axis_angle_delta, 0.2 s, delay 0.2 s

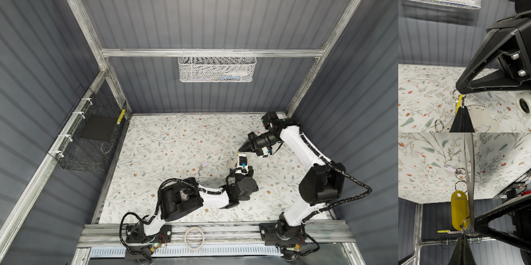R 315 -130 210, -4 76 -65, -100 2 8, 2. L 287 -124 186, 99 -10 -2, -10 -99 10, 2. Camera -104 78 900, 61 -1 -79, -2 -100 0

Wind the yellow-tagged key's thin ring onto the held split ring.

right position: 0.4 -1.7 -1.1; rotation: -0.93 -0.09 -0.36 5.8; gripper: 0.0
left position: 0.8 2.7 -0.4; rotation: 0.38 0.01 0.93 17.6; gripper: 0.0
